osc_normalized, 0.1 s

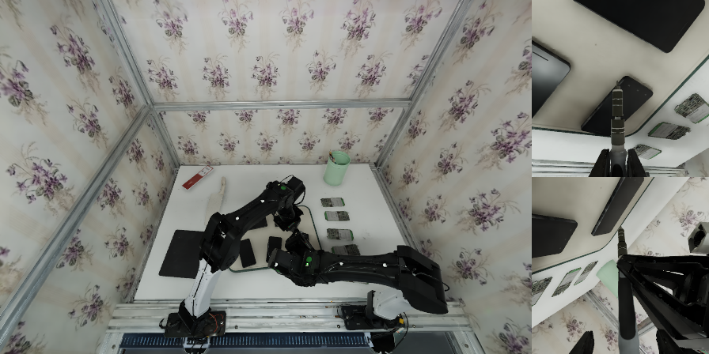R 244 -75 149, 89 -17 -42, 43 61 66, 46. L 298 -56 112, -7 -31 -95, 57 -79 22, 12. Camera -123 60 899, 67 -2 -75, -4 -100 -1

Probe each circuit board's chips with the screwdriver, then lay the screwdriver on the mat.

[0.017, -0.002, -0.008, 0.001, -0.001, 0.004, 0.00, 0.000, 0.000, 0.000, 0.000, 0.000, 0.000, 1.00]
